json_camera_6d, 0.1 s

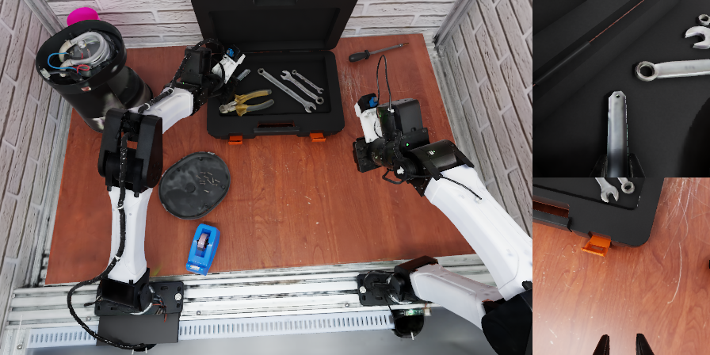R 217 -71 767, -19 -20 96, 95 -29 12, 18. L -94 -284 982, 48 -36 80, 73 67 -14, 14. Camera 856, 1 -35 -94
{"right": {"position": [0.217, -0.071, 0.767], "rotation": [-0.257, -0.935, -0.243, 0.948, -0.293, 0.124], "gripper": 0.018}, "left": {"position": [-0.094, -0.284, 0.982], "rotation": [0.484, -0.653, -0.583, 0.729, 0.669, -0.144], "gripper": 0.014}}

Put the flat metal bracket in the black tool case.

{"right": {"position": [0.217, -0.071, 0.767], "rotation": [-0.258, -0.935, -0.243, 0.948, -0.293, 0.124], "gripper": 0.019}, "left": {"position": [-0.087, -0.286, 0.982], "rotation": [0.484, -0.645, -0.592, 0.725, 0.674, -0.142], "gripper": 0.008}}
